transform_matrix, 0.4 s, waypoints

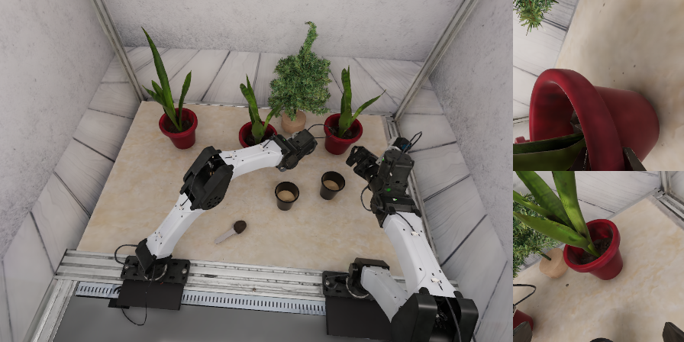R 328 -312 225, 90 -3 -43, -24 -86 -45, 95. L 443 -22 108, 75 30 -60, -42 -48 -77, 22. Camera -174 -5 881, 55 3 -84, 7 -100 1
right matrix: 0.354 -0.238 0.904 0.328 -0.512 -0.859 -0.026 -0.312 0.783 -0.454 -0.426 0.225; gripper: 0.095
left matrix: 0.513 -0.425 0.746 0.443 -0.827 -0.476 0.298 -0.022 0.228 -0.770 -0.596 0.108; gripper: 0.022

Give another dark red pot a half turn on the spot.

right matrix: 0.354 -0.237 0.905 0.328 -0.511 -0.859 -0.025 -0.312 0.783 -0.454 -0.425 0.225
left matrix: 0.526 -0.394 0.754 0.444 -0.819 -0.474 0.323 -0.022 0.231 -0.787 -0.572 0.110; gripper: 0.054
